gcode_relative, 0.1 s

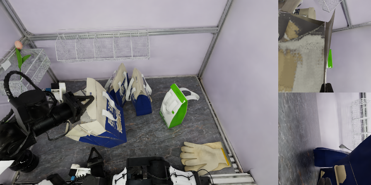R 160 163 95, 94 33 -7, 11 -11 99, 0. L 242 107 405, 72 -62 -31, 4 -41 91, 1. Camera -88 -67 824, 64 -1 -77, -4 -100 -2

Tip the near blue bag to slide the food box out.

T1 G91 G1 X1.0 Y0.2 Z-0.1
T2 G91 G1 X-3.4 Y-0.4 Z0.4 A0.1 B-0.1 C0.1 S0.0
